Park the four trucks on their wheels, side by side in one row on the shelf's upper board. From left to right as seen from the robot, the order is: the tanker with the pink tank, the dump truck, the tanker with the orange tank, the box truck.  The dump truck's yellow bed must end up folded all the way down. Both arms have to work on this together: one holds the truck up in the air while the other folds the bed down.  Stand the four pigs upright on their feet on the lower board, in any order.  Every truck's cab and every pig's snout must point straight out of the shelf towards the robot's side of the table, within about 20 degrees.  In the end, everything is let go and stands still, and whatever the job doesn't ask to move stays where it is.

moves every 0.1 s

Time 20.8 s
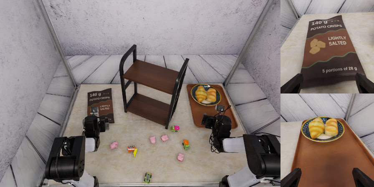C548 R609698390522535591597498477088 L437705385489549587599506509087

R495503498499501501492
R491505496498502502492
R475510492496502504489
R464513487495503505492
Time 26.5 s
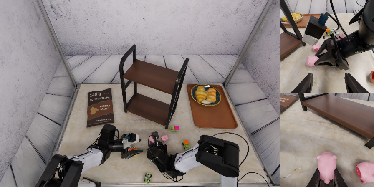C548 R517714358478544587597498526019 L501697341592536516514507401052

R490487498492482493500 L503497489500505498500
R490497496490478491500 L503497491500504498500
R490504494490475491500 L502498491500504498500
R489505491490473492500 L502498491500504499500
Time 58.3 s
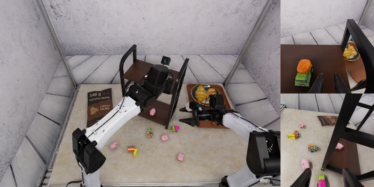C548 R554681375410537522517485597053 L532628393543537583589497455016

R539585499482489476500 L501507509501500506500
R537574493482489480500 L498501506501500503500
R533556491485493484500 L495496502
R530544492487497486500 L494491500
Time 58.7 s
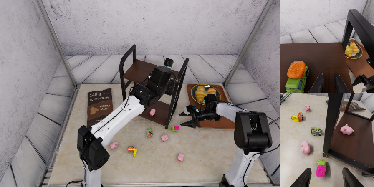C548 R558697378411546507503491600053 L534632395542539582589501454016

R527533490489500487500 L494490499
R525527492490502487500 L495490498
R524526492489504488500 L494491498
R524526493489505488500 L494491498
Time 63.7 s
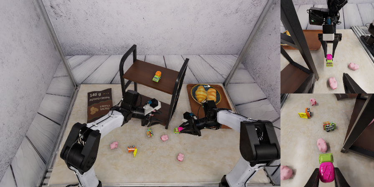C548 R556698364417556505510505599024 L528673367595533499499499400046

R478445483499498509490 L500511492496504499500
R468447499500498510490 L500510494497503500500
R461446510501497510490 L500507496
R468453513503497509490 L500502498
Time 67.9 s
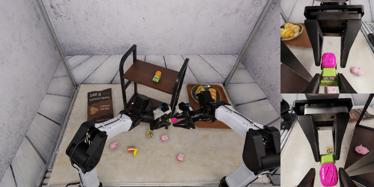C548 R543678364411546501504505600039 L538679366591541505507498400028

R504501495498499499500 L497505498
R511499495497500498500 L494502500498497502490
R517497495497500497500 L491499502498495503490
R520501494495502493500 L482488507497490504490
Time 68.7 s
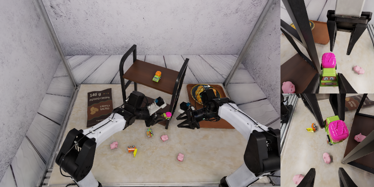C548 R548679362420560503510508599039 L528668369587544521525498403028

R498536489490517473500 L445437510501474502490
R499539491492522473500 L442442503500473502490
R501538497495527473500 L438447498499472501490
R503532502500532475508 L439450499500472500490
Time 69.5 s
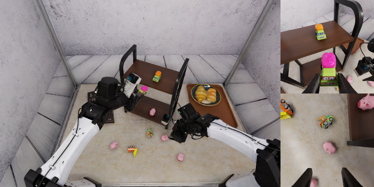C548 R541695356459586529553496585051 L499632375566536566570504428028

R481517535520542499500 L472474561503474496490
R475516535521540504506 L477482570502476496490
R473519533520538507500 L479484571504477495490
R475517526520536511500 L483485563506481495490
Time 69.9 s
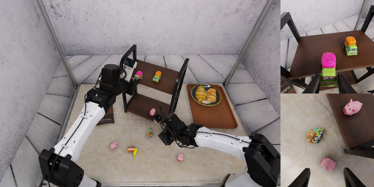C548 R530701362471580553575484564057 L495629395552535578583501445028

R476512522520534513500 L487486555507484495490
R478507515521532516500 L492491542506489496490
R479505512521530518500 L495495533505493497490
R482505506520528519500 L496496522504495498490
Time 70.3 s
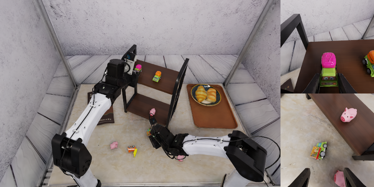C548 R521705363477567571589486542057 L496631408545533583588500452028

R485505502518526520500 L496495515504496499490
R489504499516523518500 L494491509504497499490
R493504497514519516500 L494489506504498499490
R499506498511515511500 L494488505504498499490
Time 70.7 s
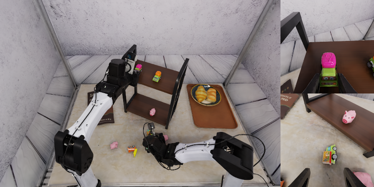C548 R514706360479554581596496528057 L496632410544533583588500453028

R503508498508511506500 L494489505504498499490
R506507501505508503500 L494490505504498499490
R508506502504507501500 L494491505503498499490
R509507503503506500500 L494492504503498500490
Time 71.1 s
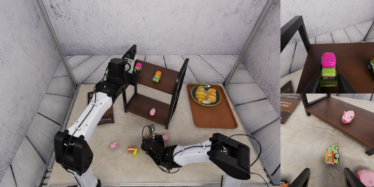C548 R513706360480551584597500524057 L495631410544531584588500453028

R509507503503505500500 L496495503
R508508502503505500500 L498498501
R508508502503504499500
R507507502502504499500
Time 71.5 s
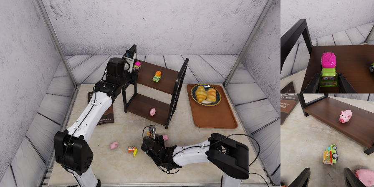C548 R514707360482550585598499521057 L494630411543530585589501455028

R505504501502502499500
R502500501
hold
hold
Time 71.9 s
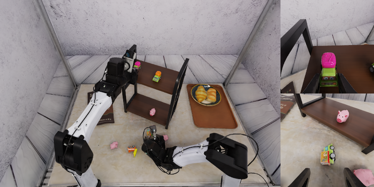C548 R515707361484548586598499519057 L494630411543530585589501455028

hold
hold
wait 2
R496503502500497501500 L499501499501499499490
R492505505501494502500 L498502499502499498490
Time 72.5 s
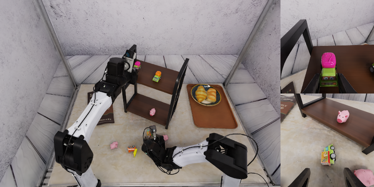C548 R515708361483548586598499520057 L494630411543529586589501455028

R492514512501492502500 L496508498502498497490
R492521517500491501500 L495513495501498497490
R494522523499493501500 L495508493501498497490
R493518525499495501500 L495499492502498497490
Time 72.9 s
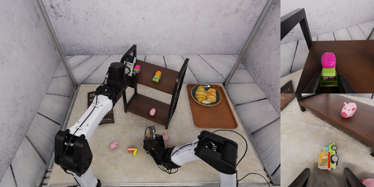C548 R515716365480549585597497524057 L494635411542529586590501456028

R492509519500496502500 L496499493
R490502515500497503500 L496499494
R489496509501497503500 L497499495499499499515
R492496507500498502500 L497499495499499499515
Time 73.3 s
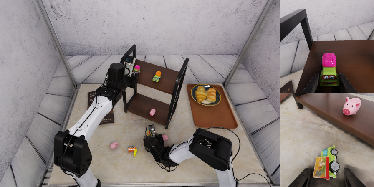C548 R515719368480549585597497525057 L494635411542528586590501456036

R493496505 L497499494499499499512
R493496505 L497499494
R494496505500498502492 L497499493
R494497504499498502492 L497498493
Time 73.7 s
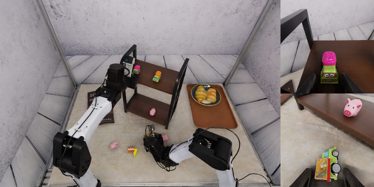C548 R514718369479549585597498525052 L493635410541528587590500457042

R495498504499499502473 L496498490498500500500
R496498503500499501477 L494498487
R498500501500499500488 L494497479497503502500
R501502499499500499495 L494497473497505503500
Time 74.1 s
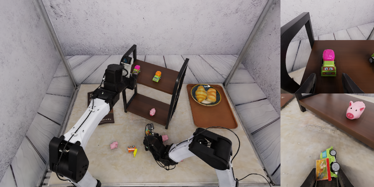C548 R513718369477549584596499527032 L491632406541528587590500457042

R502499498499500499495 L500497463499512507500
R503496498498500498500 L507499456500518511500
R500489496496497498506 L516503446502526515500
R498482494494495498500 L522505438504532517500
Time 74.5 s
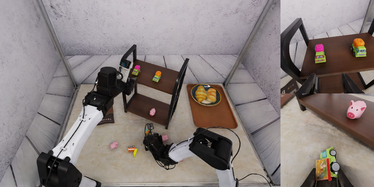C548 R513718369477551583596498528032 L492628393551529581583509444042

R488471489489489502500 L525508428506538518500
R479461487485484506500 L527509421508541518500
R470452481480478512500 L526508414511544516500
R466449473475473515500 L524509409512545515500
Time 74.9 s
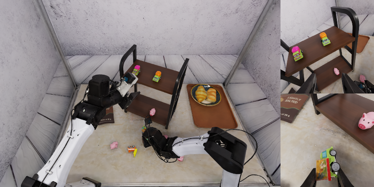C548 R506706367461559571591510541032 L496627370572530563556527422042

R470445462472469516500 L521509406514545512500
R474440453470466517500 L519509404515545509500
R483432444470466518500 L514509404515544506500
R490425439471466519500 L511508405516543503500
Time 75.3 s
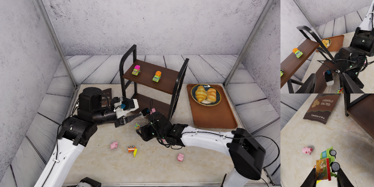C548 R499686358434563540572538558032 L499626344589528537521547414042

R499421434473467518500 L507507417514538501500
R507419432475468518500 L504508427511533499500
R515421431477469518500 L503508449506524499500
R521422430478470518500 L503508464502517500500
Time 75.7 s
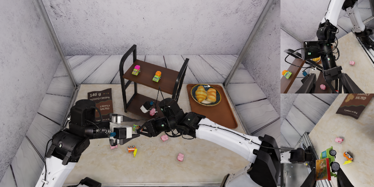C548 R500662344416554506545563563032 L499625324596523517499560420042

R526423431480472517500 L503507479499511500500
R529423432482473517500 L503507488497508501500
R530430439486477515500 L503508493496506501500
R530438446489480514500 L503508494496505501500
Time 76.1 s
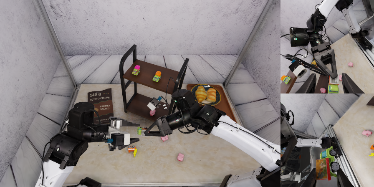C548 R507640329410539481521578559032 L499625321597522513496563422042

R524454459493485510500 L503507495496505501500
R518467471496490508500 L503507495495505501500
R512480480498493505500 L503506496496504501500
R509487485499495503500 L503504497497503500500
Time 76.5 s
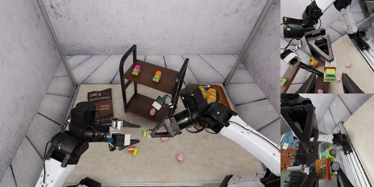C548 R511633323410532472511581557032 L499626320597523509493560420042

R507489488499496503500 L501501498
R506488489500497503500
R506488490501497503500
R505489491501498503500
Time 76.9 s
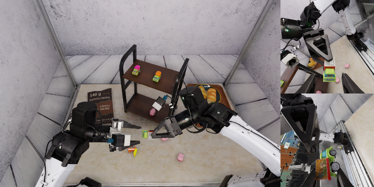C548 R512632322410532470510582556031 L500627319597523507492559420042

R505489492501498503500
R504492494501498502500
R502496496
hold
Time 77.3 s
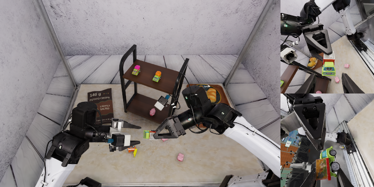C548 R513629320410530469507582557031 L500627319597523507492559420042

R499503501
R499502501
R499502501
R499502501
R499502501
R499502501
R499502501
R499502501
R499502501
R499502501 L502499504503497500500
R499501501 L505497507505494499500
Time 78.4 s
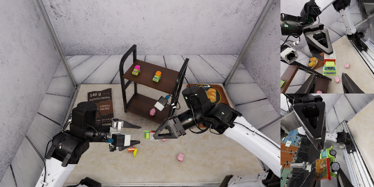C548 R513629320410530469507582557031 L500627320597523508492560421042

R499502501 L511498509507492498500
R499501501 L517498508507492497500
L520499507505494497500
L521500508502495497500
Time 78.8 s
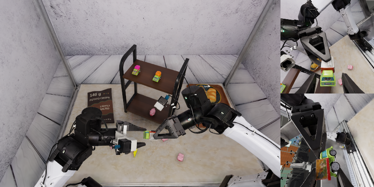C548 R513629320410530469507582557031 L505628318597521510494565424042

L516500508501495498500
L512502508499496499500
L507500508499496499500
L504499506499497499500
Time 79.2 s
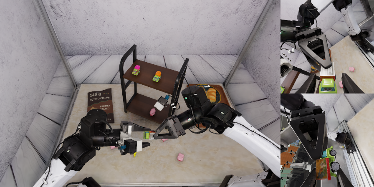C548 R513629320410530469507582557031 L508628319597520511495565424042

L503500505
L502500505
L502500504499498500495
L502500504499498500495
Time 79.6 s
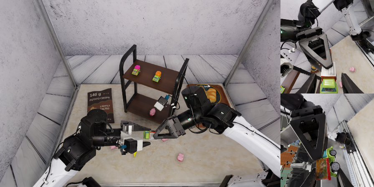C548 R513629320410530469507582557031 L509628319597520512496565424039

L502500503499499500475
L501499502500499500478
L500499501500500500488
L500499501501500500492
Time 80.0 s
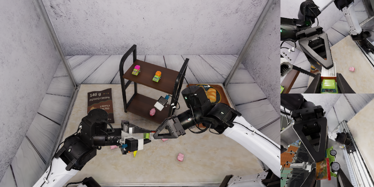C548 R513629320410530469507582557031 L509629319597520512496564424025

R500500501500501500523 L500499501501500499492
R500500501500501500523 L500499501501500500492
R500500501500501500513
hold
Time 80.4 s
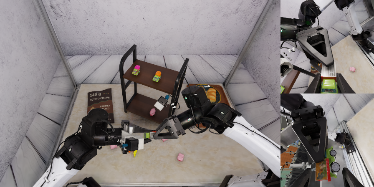C548 R513630320410530469508582557053 L509629320597520512496565424024

R500500499
hold
R504501498499499500500
R507502498499498499500
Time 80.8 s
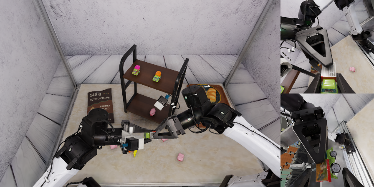C548 R513629321410530470508582557053 L509629320597520512496565424024

R516501497499497499500
R524499497498496499500
R531494500499495499500
R536490500500495500500
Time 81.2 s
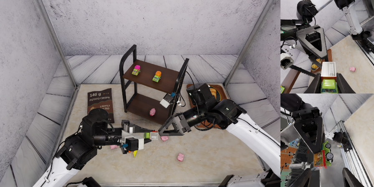C548 R519628324410532472511581558053 L509629320597520512496565424024

R532502505502496496500 L500499500499499500490
R527516509503498493500 L500499501
R518540513505499486509 L501497510497494499490
R513557518508501480509 L503495519494490499490
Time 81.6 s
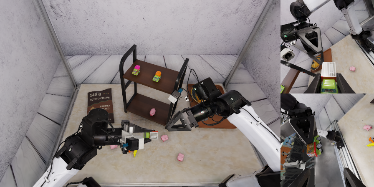C548 R526632330412540476517576563059 L509629321597521514497564423024

R511574519510501474509 L507489539489481498490
R512586519511501470505 L512484555485474497490
R517591517512498468507 L516481573482466494490
R520589515513496467505 L518479583480460491490
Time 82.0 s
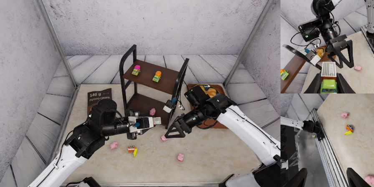C548 R530657335426565482538562569069 L514627337591526532515551415024

R525584512514494467507 L517479588480457487490
R529582509513492467505 L515476587482456484490
R534577506513490467500 L512476581485457481490
R537574504512489467500 L511478577487459479490
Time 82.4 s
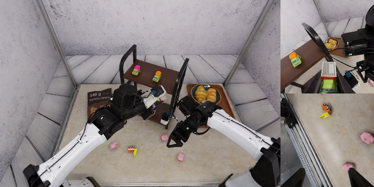C548 R537681338452587488550539577074 L521625361575529560551531420024

R541567500511487467500 L509483568489462479490
R543562498510486467500 L508485561491465479490
R541551496507486471500 L507487552494469479490
R538543494504487475500 L507488546496472479490
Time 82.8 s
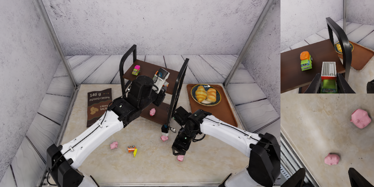C548 R548700337480598493549516585074 L526626379557528578577514438024

R529530492501490482500 L509492541498477482490
R521521490499492487500 L511495539500481484490
R513513490498494491500 L512500533501487488490
R510509490497496493500 L512503528502491491490
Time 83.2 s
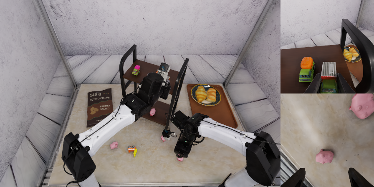C548 R552705338490599496546508588074 L530629390546526585587505451024

R509507490496497495500 L509501521502494493490
R508507489495497495500 L506497516503496494490
R508507488494497495500 L502492511503497495490
R508506488494497495500 L501491507503498495490
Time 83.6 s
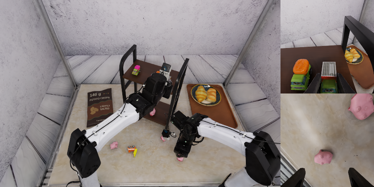C548 R552706338491599496545508589074 L532631393545525586588503453024

R508505488495498496500 L502491505503498496490
R506503490496498497500 L501493505503498496490
R504501494498499498500 L501493505503498496490
R502499497 L501493505503498496490
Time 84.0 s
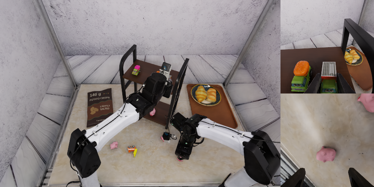C548 R554707335494600492544510589074 L532630393545524586588503453024

L501495505502498497490
L500498504
L500499502
hold
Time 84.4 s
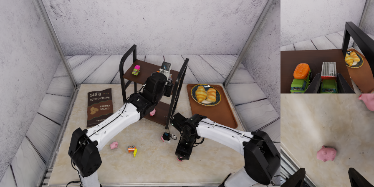C548 R554707335494600492544510589074 L533630394544522587589502454024

L499498500
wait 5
R497503503501501502500
R496507504502501502500
R495517504503502503500
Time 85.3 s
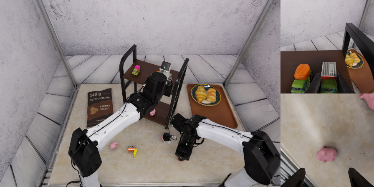C548 R554708335494600492544510589074 L533629395544521587589501455024

R494524503503502503500
R495527502502502502500
R494526502501502502500
R495521503500502501500 L500499500
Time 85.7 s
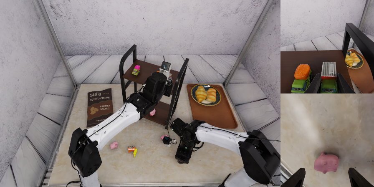C548 R555715333494600493544509590074 L533629395544521587589501455024

R497517501 L500498500501500499490
R497510501499501500500 L501502499
R497507501 L501508499502500498490
R497505501499501500492 L500513498
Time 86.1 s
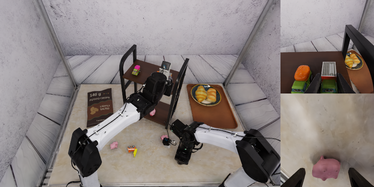C548 R555717333494600493544509590073 L533630395544520587589501455024

R497505501499501500492 L499517497
R498505501499502500486 L498509496501500499490
R498505501499502500491 L497505496
R498504501499502500470 L498506495499500501519
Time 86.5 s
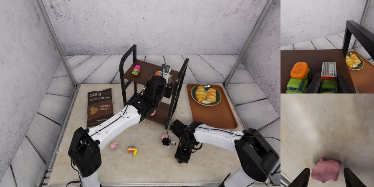C548 R554718333494600493544509589052 L533632395544518588589500455027

R498502500499501500475 L498506495499500501519
R499501499499501500487 L497505495499500501513
R500500499 L497506496
R500495498 L496505494
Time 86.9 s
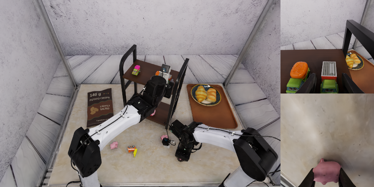C548 R554719333494600492545509589036 L533633395544519588589501455042

R501491497498500499500 L495504492
R498482500500501502500 L492499488499500501500
R494474503501502504500 L490492484
R484468514507505511500 L488489477498502497500
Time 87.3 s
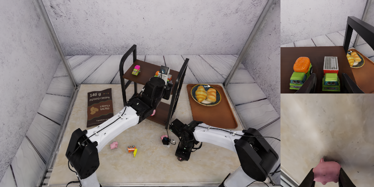C548 R554716334494600492546510588036 L531633393544519588589501455042

R475464522511507518500 L488490472497503495500
R468464532516510525500 L489495470493506490500
R461465540520512531500 L491500471490509486500
R460462545522513535500 L491506473486512482500
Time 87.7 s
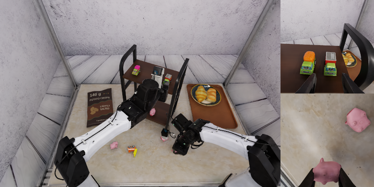C548 R546708341473596508552508585036 L527629385549518585587489452042

R462459544523512537500 L490509476484514479500
R465451542523510538500 L487511477481514477506
R466442542524509539500 L487510475480515476506
R470433539525507540500 L489508470479516474506
